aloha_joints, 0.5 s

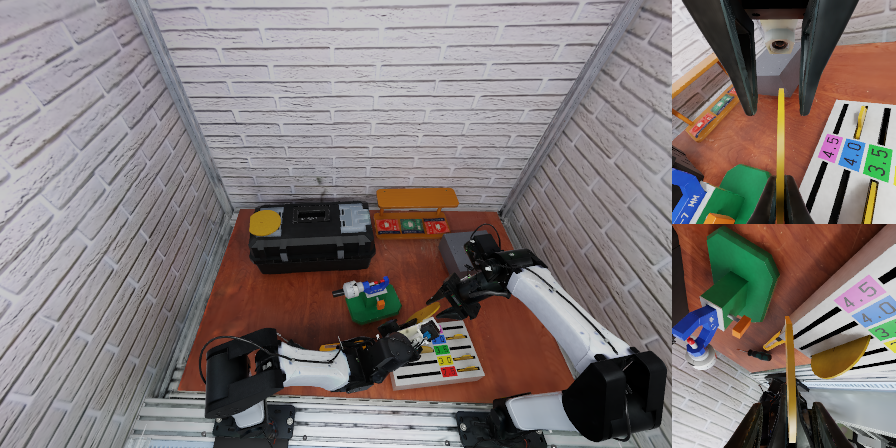R joints 12 82 71 -72 -35 58, 238 -157 185, -4 58 -81, -72 -58 -38, 34. L joints -73 94 44 28 -29 15, 207 -102 155, 70 -63 -34, -71 -57 -41, 4. Camera -91 82 894, 65 3 -76, 3 -100 -2
[-1.275, 1.648, 0.775, 0.482, -0.506, 0.257, 0.04, 0.211, 1.437, 1.232, -1.258, -0.616, 1.018, 0.38]

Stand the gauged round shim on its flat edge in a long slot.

[-1.274, 1.642, 0.777, 0.482, -0.502, 0.260, 0.00, 0.211, 1.437, 1.232, -1.258, -0.614, 1.016, 0.39]
